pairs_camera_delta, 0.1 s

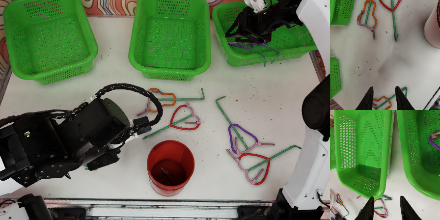R 205 -218 692, -51 10 85, 85 20 48, 37. L -130 64 556, 12 -2 99, 34 94 -3, 30. Camera 690, 3 -45 -89

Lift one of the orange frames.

R: position x=-40 y=-2 z=-39 rotation rx=-0.5 ry=-7.3 rz=+6.9 grip=+1 | L: position x=-33 y=+21 z=+8 rotation rx=-5.6 ry=-5.0 rz=+3.6 grip=-1
